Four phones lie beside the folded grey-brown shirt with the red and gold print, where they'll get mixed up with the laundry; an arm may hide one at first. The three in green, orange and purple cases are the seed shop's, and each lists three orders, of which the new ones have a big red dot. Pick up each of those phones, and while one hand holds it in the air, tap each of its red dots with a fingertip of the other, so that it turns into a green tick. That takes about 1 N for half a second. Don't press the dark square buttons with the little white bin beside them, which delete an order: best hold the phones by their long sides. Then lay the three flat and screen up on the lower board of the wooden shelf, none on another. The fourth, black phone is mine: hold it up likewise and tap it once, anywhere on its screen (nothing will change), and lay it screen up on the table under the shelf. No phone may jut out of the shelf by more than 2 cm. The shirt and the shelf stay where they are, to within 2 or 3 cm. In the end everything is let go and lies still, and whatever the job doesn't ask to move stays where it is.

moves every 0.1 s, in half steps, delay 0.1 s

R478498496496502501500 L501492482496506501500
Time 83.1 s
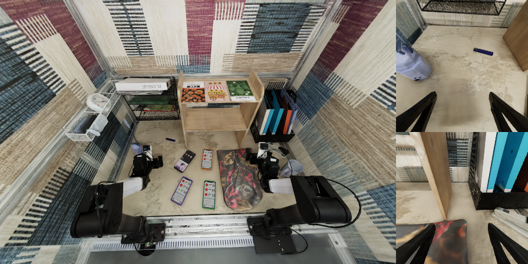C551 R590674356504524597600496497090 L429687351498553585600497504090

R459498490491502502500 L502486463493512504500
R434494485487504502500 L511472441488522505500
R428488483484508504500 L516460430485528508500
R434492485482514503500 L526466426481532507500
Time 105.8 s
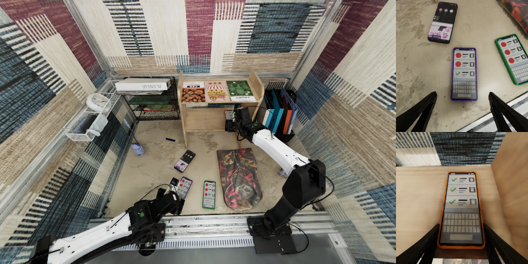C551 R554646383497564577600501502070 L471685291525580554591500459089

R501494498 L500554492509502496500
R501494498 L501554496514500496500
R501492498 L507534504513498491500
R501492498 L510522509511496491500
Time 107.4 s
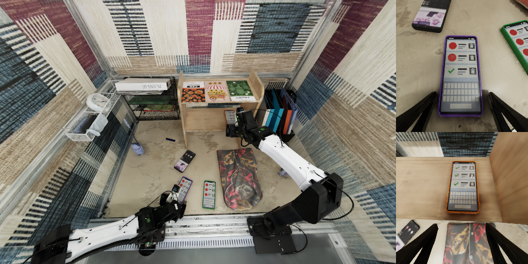C551 R554641367495567574600501506082 L473699290529575560591499458089

R493482440497486503500 L490512497
R483480445493478504500 L490512497
R471484442488468505460 L491512495
R464480437488464505460 L491512495
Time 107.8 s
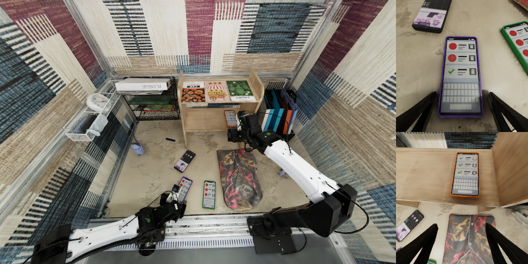C551 R553642359489572569599502513064 L473699291529575560591498458089

R457470440490460507460 L491512495498502506466
R450464444491460508460 L492512493496502505466
R447460447491458508466 L496510493495502503481
R445464446490458507489 L498508491495504503486
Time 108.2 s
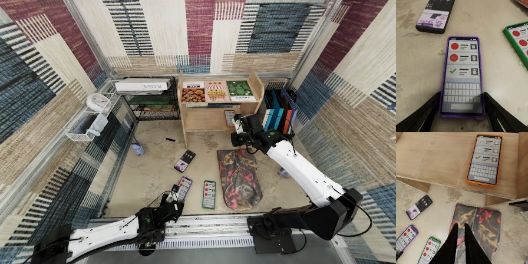C551 R547640351477577559595507529000 L472699291527574562591500459070

R445470446488458507500 L498508491495502503486
R446478449486458506500 L498506491495502503486
R444488448484458506500 L496498493495502503490
R444492448482458505500 L496488493495502503490
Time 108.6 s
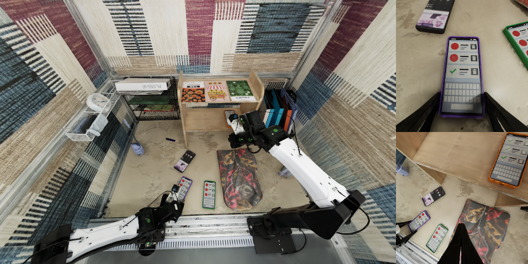C551 R540636345464580548588512546000 L472699291527574562591500459070

R445490446484458506500 L496466493495502503490
R445488446484458506500 L496446493494502505490
R452488451486462504500 L501420498497508503490
R457490454488466505500 L508398507502514499490
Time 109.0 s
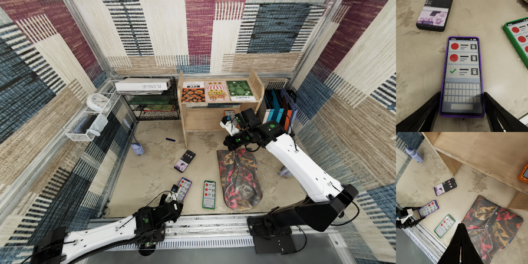C551 R534635339456583534580518558000 L471697289526577558591501458070

R462492458488470505500 L518382511506520495490
R470492466493476504500 L515404513507518496490
R469490470493476504500 L526410518507522496490
R467492470492476506500 L535414523507526498490
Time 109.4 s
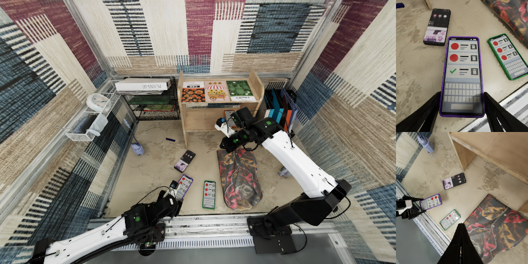C551 R529635335452585523572523566000 L472684290532577555587499452070

R463492468492474506500 L547398532510528495490
R469494472494478507500 L549402531514526489490
R469494472494476507500 L558402536514528487490
R467494472492476506500 L562404539514528487490
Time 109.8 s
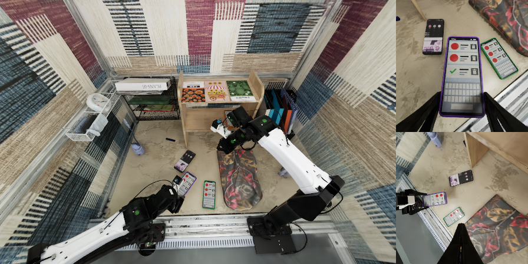C551 R525635332449585514565527571000 L476676292535579550582500443070

R460494472492474506500 L571392548515530486490
R468496474492478506500 L565400542517526484490
R468502474492476506500 L567398542518528482490
R468502474492478506500 L565396542518526482490
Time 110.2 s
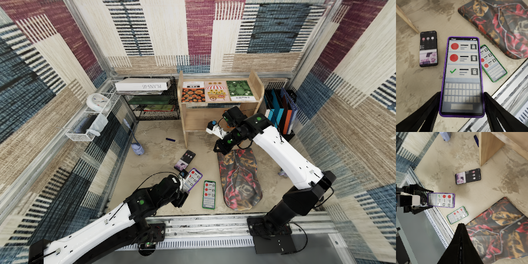C551 R521636329448585505558531575000 L483669297540580544574500433070

R464502475492476506500 L568392547518526482490
R466502475494478507500 L562398543518524482490
R475500478496482507500 L547416532517520484490
R476500481496486505500 L538424526517516484490
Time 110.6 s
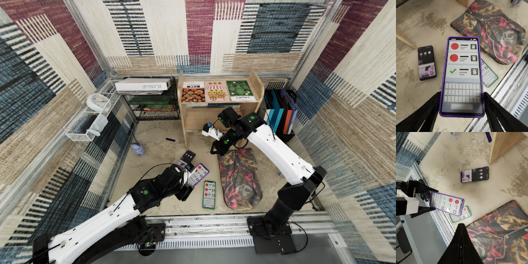C551 R517637327447585497551535579000 L490661302546579541568499426070

R476500483498488506500 L534428525517514486490
R473502484498490506500 L534426527515512486490
R475502484498490506500 L533426528515512486490
R477502487498492506500 L532428526515510484490
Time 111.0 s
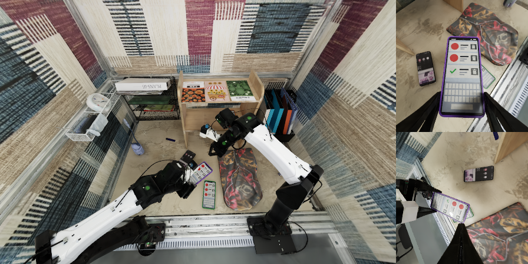C551 R515638325447584494549536580000 L492658303549578539564498423070

R476504489498492506500 L531432524517510486490
R476504491498492506500 L529432523515510486490
R476502491498492506500 L528432525515510486490
R479500494500494506500 L525434522515508484490
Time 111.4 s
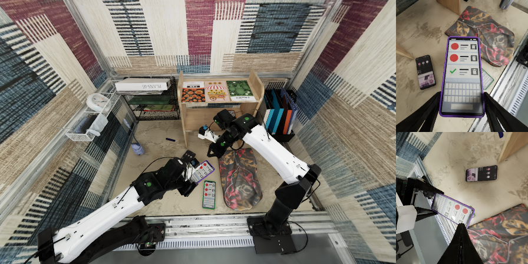C551 R513639324447585492547537580000 L494656304550578537562498421070

R483496495502494507500 L522440519517506486490
R485492496502496507500 L520444516517504486490
R487492496502496507500 L520444518515504486490
R487492496502496507500 L520442518515504486490
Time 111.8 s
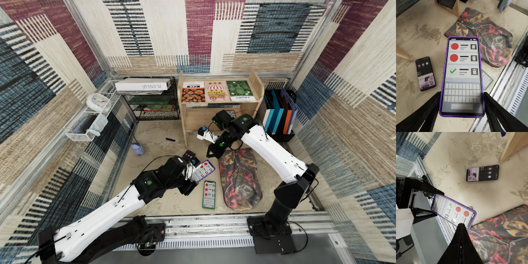C551 R513640324447585491547537580000 L494656304551578536561498420070

R487492494502496507500 L520444518515504486490
R489494495503496505500 L518448518515502486490
R493496496 L511466512511502491490
R499496498 L506480508506500493490
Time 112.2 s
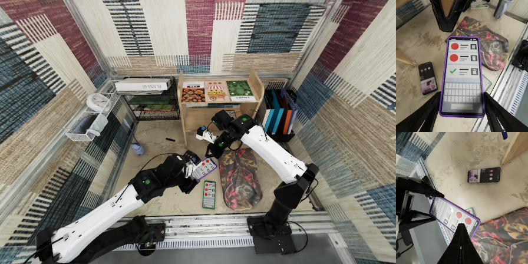C551 R511639324446583491545538581000 L497650306554574539559499419070

R501498498 L503486505506500495490
L503488505504500495490
L501492502
L500494500
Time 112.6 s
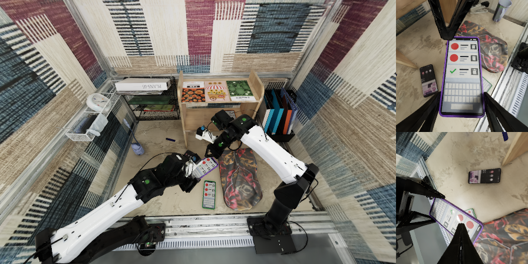C551 R511639324445583491544538581000 L497649307556573540559499419070

hold
hold
hold
hold
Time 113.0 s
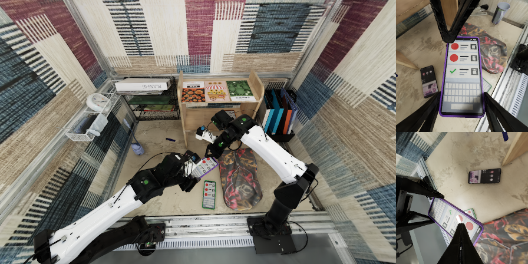C551 R511639324445583491544538581000 L497648307556572541559499419070

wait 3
R487512486
R474528476
R473532478
R478526496
R489524516504506501500
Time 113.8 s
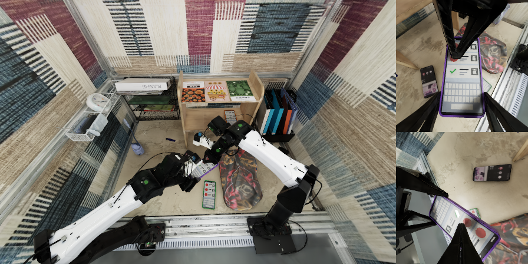C551 R508643318446583487542539582000 L497648307556572541559499419070

R496528520504508501500
R499522516504506501500
R501516517504506499500
R503514518503506497500
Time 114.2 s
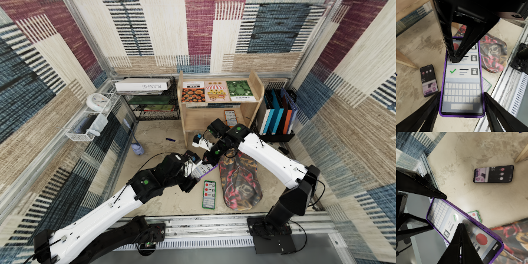C551 R507646318444582488541540582000 L497649307556573540559499419070

R503514518501506496500
R503514518501506496500
R503514518501506496500
R504494516501506496500
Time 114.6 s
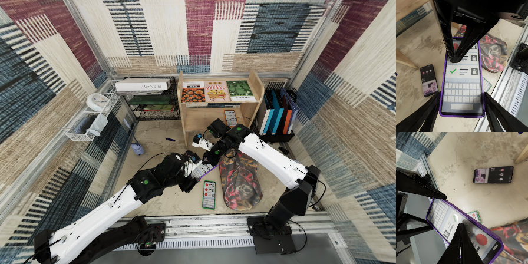C551 R507646318444582489541539582000 L497649307556573540559499419070

R504472514502504494500
R524472526501504496500
R544478536
R543504523495502494500 L497506497
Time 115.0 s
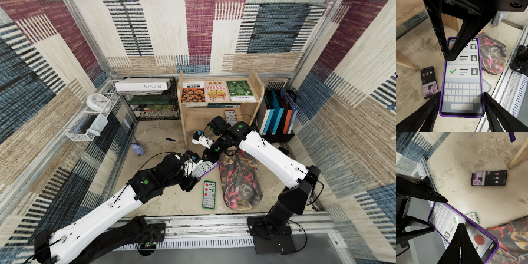C551 R509642322444582493544537582000 L498648307557571541559499419070

R527516508493498496500 L495508496
R506528493494494498500 L495508496
R499542489494492498500 L495508496
R498534491496494501500 L495508496
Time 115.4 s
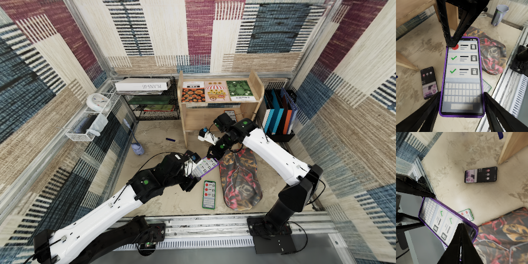C551 R513644325445583493546537581000 L497648307557571541559499419070

R499516496
R503504497 L505492506
R504500499 L507488506
R504500499 L507488506
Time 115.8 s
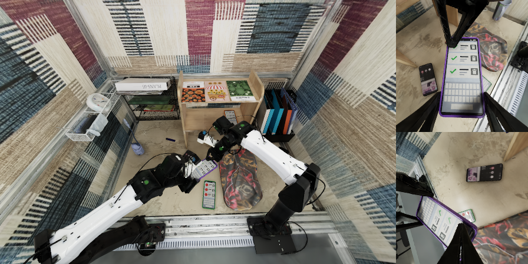C551 R512648324444582490544539581000 L496650306555574539559499419070

R504500499 L504490507
R506478500 L504490507
R506456500 L504490507
R513442504 L505490506
R519440508
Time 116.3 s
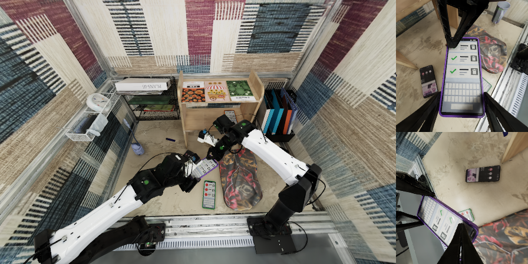C551 R513642325444582494544536583000 L498648307557571541559499419070

R516470503493498496500 L495506496
R511496497489500495500 L493506494496498505490
R505510491487498494500 L493508494496498505490
R502508494488498497500 L493508494496498505490
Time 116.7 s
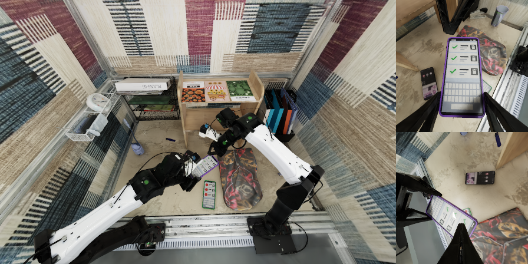C551 R514637326444583494544535583000 L498648308558570542559500419070

R499506498492498500500 L493510496496498505490
R496502499494500500500 L493508496
R496498499 L497506497
R496496499
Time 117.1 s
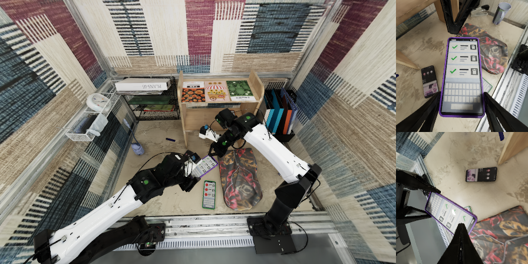C551 R515638325446584492544536582000 L497648307556572541560500420070

R496496499
R497498497
hold
hold
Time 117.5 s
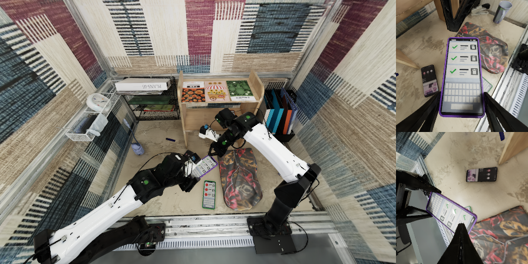C551 R515638325446584491543537582000 L497649307555572541560500420070

hold
hold
hold
R518496509
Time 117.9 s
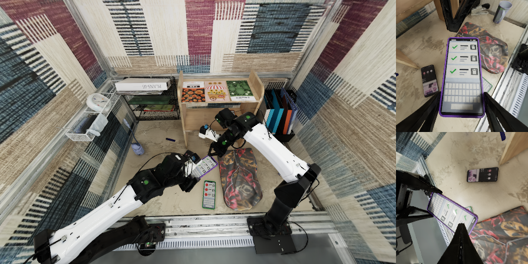C551 R514638325445583491543538582000 L497649307555572541560500420070

R535492514500502500500
R562488524505512497500 L502496513500494500490
R576484526511518497500 L503492526500486500490
R564484515511516497500 L504492528500486500490
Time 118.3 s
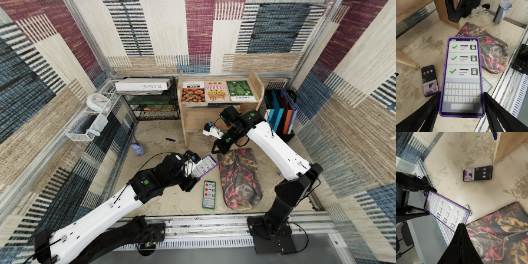C551 R521638330445583494550539578000 L497648308555572542561500421070

R564490496518520495500 L504490549500472500490
R561500484523526494500 L505486568502462499490
R540522464526534491540 L506480587502450499490
R514530458528540491540 L506476595505446497490
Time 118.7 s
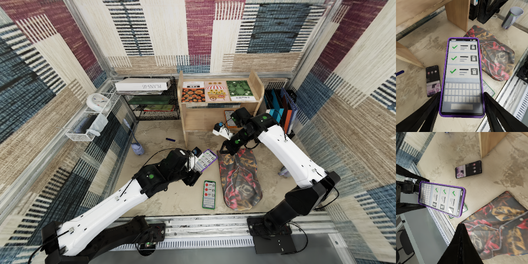C551 R530639327447585501558535573007 L498647314549573548570500428070

R488534461531544492540 L503472599505442497490
R472536467533546493540 L500472600505440497490
R471536477533552495540 L496474599505440497490
R474534482535556496525 L491480595504438501490
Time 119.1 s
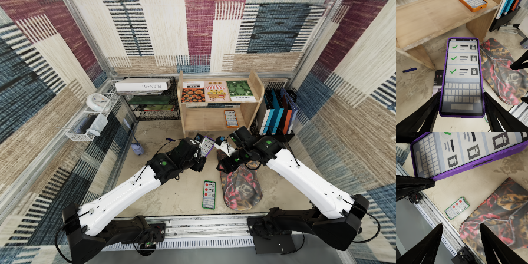C551 R528648313455587517571524566081 L503641331535571561587499451070

R476532483534560497509 L486488592501438502490
R478530483535562500500 L481494592501438504490
R480528484537564500500 L477500593500436506490
R482526482537564500500 L470506595500436506490
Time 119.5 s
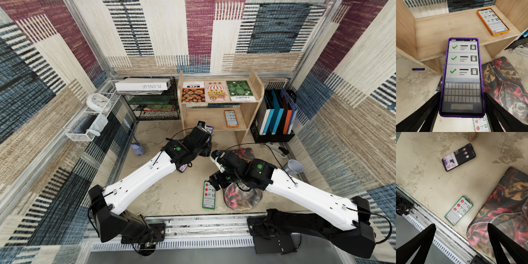C551 R523657303465588533584514553089 L506637345519569570597498475070

R487520488535560502500 L466514594500448508490
R491520495532556503500 L463520591497460510490
R494522498530552503500 L462524589497470512490
R502510507526540503500 L466522561497480512490
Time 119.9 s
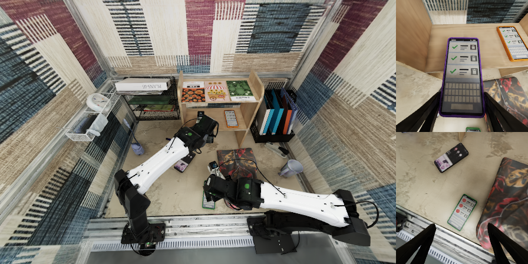C551 R519662297474585546592508539089 L505637359506568573600497494070

R501510502526538503500 L472528559497486512490
R501512496527536502500 L475534564495492511490
R496520484528536498500 L480534582497494510490
R502512492523528498500 L479536565495496511490
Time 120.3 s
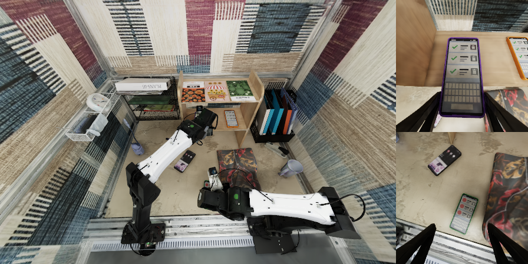C551 R517667293481582554597505525089 L504638370502568574600496501070

R498510491527536500500 L481548559492500512490
R494510486530540503500 L486550554492502512490
R493508488529532500500 L490542543493502510490
R502518492527532500500 L491542524493502510490
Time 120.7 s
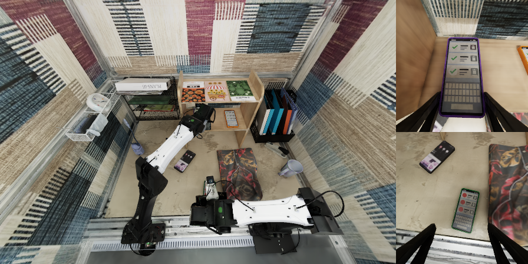C551 R514673287492580560599501512089 L503641380500567574600497503070

R510512503527530502500 L486536511493502510490
R503510503529528500500 L486530506495502509490
R504508501527520500500 L486530506495502509490
R506504508525516499500 L486530506495500509490
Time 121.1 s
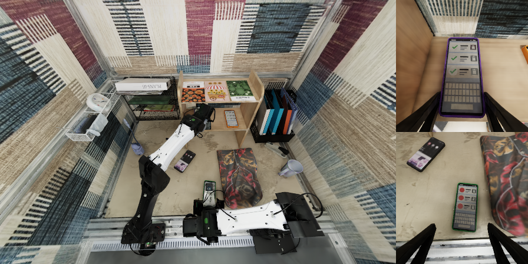C551 R513681284503576565600499496089 L503644382500568573600498502070

R509498513523512500500 L486524504495500509490
R508494515521508500500 L486522504496500507490
R508494515521504498500 L486522504496500507490
R506494514522502496500 L486522504496500507490
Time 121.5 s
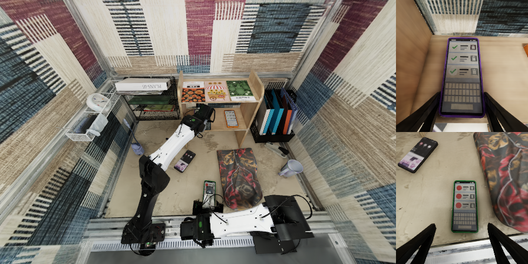C551 R513684284507575566599500489089 L503644382500569573600498502070

R506496514520502495500 L488522505496500507490
R506498514520500495500 L491518504498500506490
R504490514520498497500 L496514501
R502484513518496497500 L500512500
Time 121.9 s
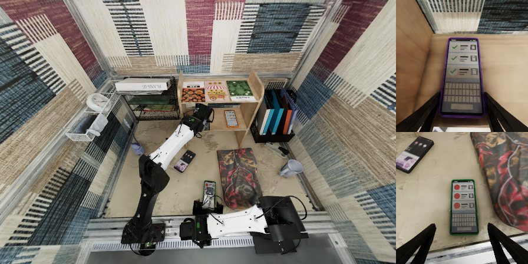C551 R514686284510574567599500486089 L502646383498569573600501501070

R502482513518496497500 L499508496
R502482513518496497500 L498508493
R502482513518494497500 L498508493
R502482513518494497500 L498508493
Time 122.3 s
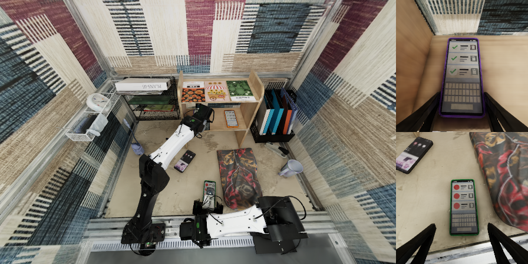C551 R514686284510574567599500485089 L502646384498568573600501502070

R503484511516494496500 L498508493
R505486510514496496500 L498508493
R506490508509498496500 L498508493
R507496506505500497500 L498508493
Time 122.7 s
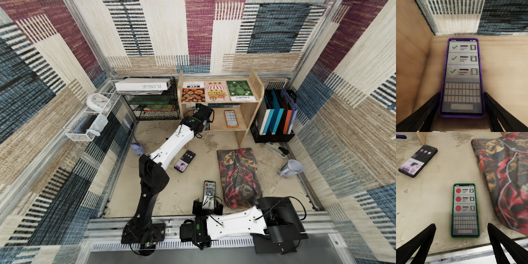C551 R513684285509569571599500488089 L502646384498568573600501502070

R505500504 L498508493
R504502501 L498508493
R504502499 L498508493
R502504499 L498508493
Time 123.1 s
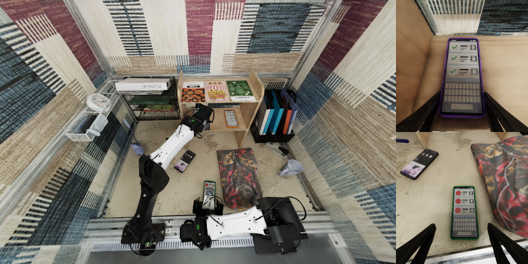C551 R514684286509568573599500488089 L502646384498568573600501502070

R502504499 L497508495
R502504499 L497508495
L497508495
L497508495
L499506496
L499506496
L499506496
R502520494501500498500 L497506497496500501506
R505536491502500499500 L497506497
R504552487504500499500 L499504496
R501556484505498504500 L499504496
R491544487504500507500 L499502496496500501507
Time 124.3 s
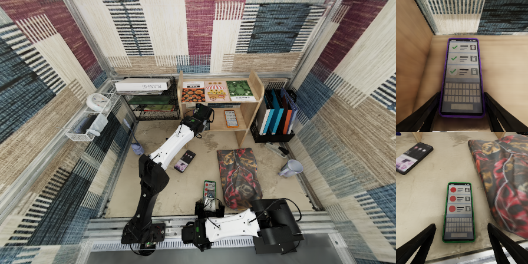C551 R517690285512567574599495488089 L501646383498568573600501502070

R487534494504500509500
R482522499503500511500 L502500501
R485518500504500509500 L505498504
R487514500504498509500 L505498506502500501508
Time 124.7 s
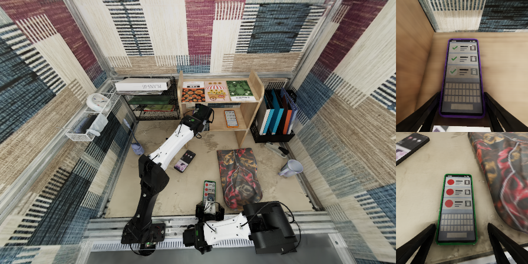C551 R517696283512566574599496487089 L501646382497570571600502502070

R487512500502498507500 L506496508
R489510501502498507500 L505496510
R487508500503498505500 L505496510
R489510501 L505494512504500499514
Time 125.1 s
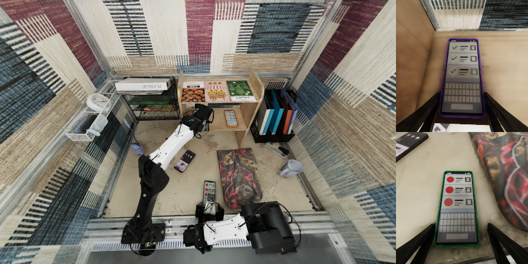C551 R517698283511566574599497487089 L501646382497571571600501502070

R489510501 L505494512
R489510501 L507490512504502499507
R492510500 L509486513
R492510500 L510480501505502497500
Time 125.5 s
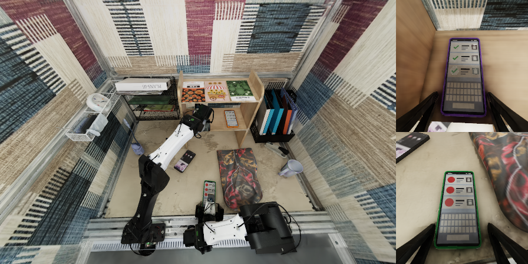C551 R516698284511565575599498488089 L500646381496571570600503503082

R492510498 L508474488505502497500
R492510498 L507468462505502497500
R492510498 L506464437505500497500
R492508498499500504466 L505462412505502497500
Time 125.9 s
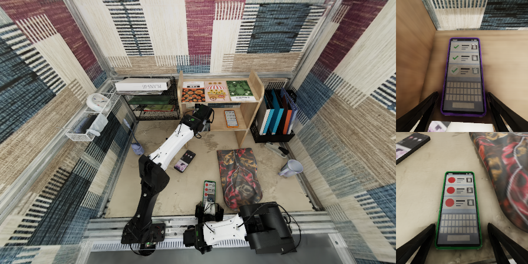C551 R516698284510565576599499488089 L500646379496571570600503503082

R494508498497500503466 L507458406506504495500
R501506496496500499481 L502456413505508491500
R501506496496500499487 L497450426504510487500
R501504496496500499487 L493442438504514480500
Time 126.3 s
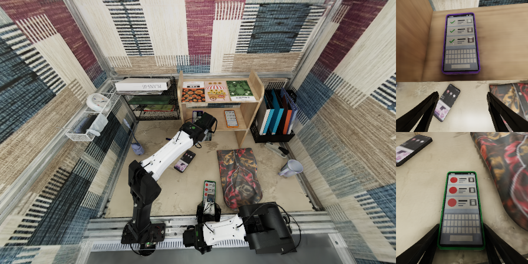C551 R515698284509564576599500488070 L501647362497576565600506497082

R501504496496500499487 L494438442503518476500
R501494496 L494442442499522475460
R503486497 L496446443498526477460
R501462496 L493452446497526476460
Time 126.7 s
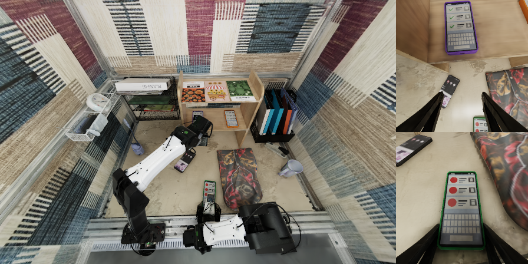C551 R515698284509564576599500488070 L499644352508579561599498489044

R503438497 L489456445496528478460
R501410498498486499490 L490458447495528480465
R499384502499474502490 L492458450497526480487
R496382505503470503490 L497458460499522481500
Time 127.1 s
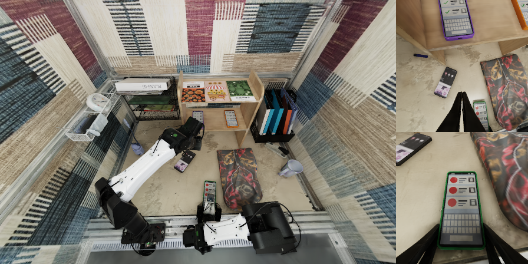C551 R515693283506567574600500491070 L496642344520582553597490479000

R503384520507462498490 L494462457499524483500
R504392530512454495490 L491462454499524483500
R505412533512460495490 L492464462501520484500
R495404544514458502490 L493460458501522484500
